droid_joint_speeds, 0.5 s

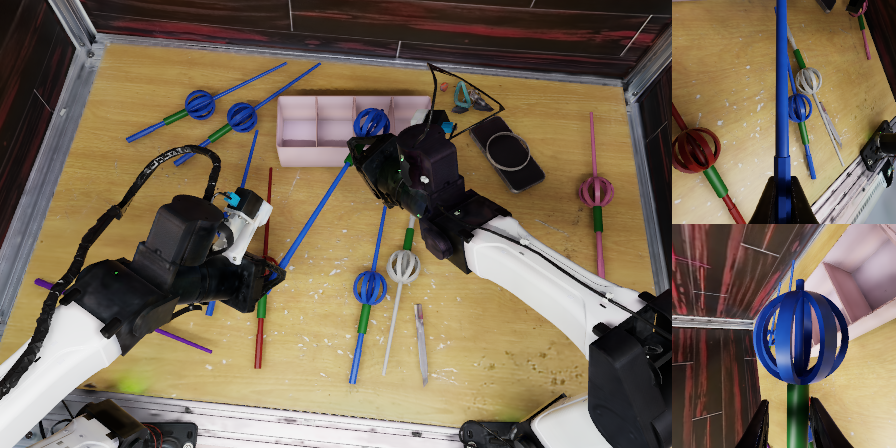R joints 31 94 61 6 -3 74, 414 -41 184, 73 50 -46, -22 -46 -86, 30. L joints -34 65 48 -33 22 -20, 222 80 165, 28 -65 -71, -46 -74 49, 11. Camera 1 6 846, 40 -2 -92, 0 -100 2

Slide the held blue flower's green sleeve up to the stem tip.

[-0.03, -0.14, -0.07, -0.11, -0.05, -0.02, 0.46, 0.00, -0.02, -0.02, 0.01, -0.01, -0.02, 0.89]
